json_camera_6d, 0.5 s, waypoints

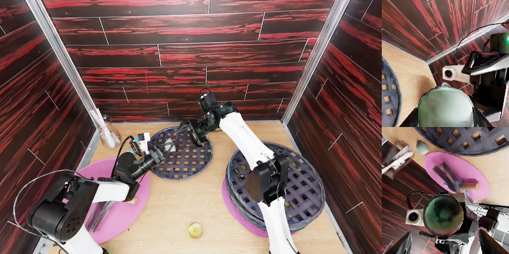R -38 55 733, -78 47 42, 43 88 -19, 76. L -86 81 750, 75 -54 37, 23 -31 -92, 59. Camera 796, -3 -70 -71
{"right": {"position": [-0.038, 0.055, 0.733], "rotation": [0.460, -0.039, 0.887, 0.432, 0.883, -0.185], "gripper": 0.076}, "left": {"position": [-0.086, 0.081, 0.750], "rotation": [-0.615, -0.780, 0.113, 0.228, -0.313, -0.922], "gripper": 0.059}}

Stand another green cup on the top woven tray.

{"right": {"position": [-0.075, 0.071, 0.751], "rotation": [0.462, -0.040, 0.886, 0.432, 0.883, -0.185], "gripper": 0.076}, "left": {"position": [-0.082, 0.079, 0.748], "rotation": [-0.611, -0.784, 0.108, 0.220, -0.299, -0.929], "gripper": 0.058}}
